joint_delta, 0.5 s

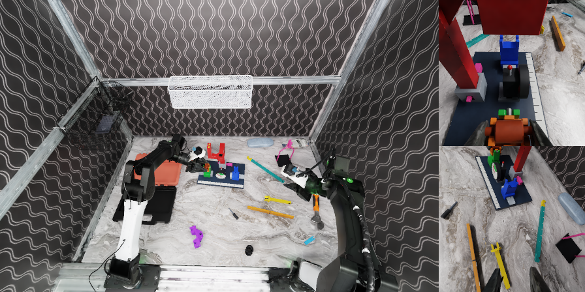R joints -19 72 64 -56 -43 -76, 298 -287 224, 52 54 -66, 84 -47 27, 29. L joints -11 143 117 -53 64 78, 464 62 86, -10 -90 -43, -99 10 3, 43. Camera -82 -44 870, 66 4 -75, 3 -100 -3

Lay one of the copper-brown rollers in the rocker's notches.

R500500500500500500499 L500499504495500501531
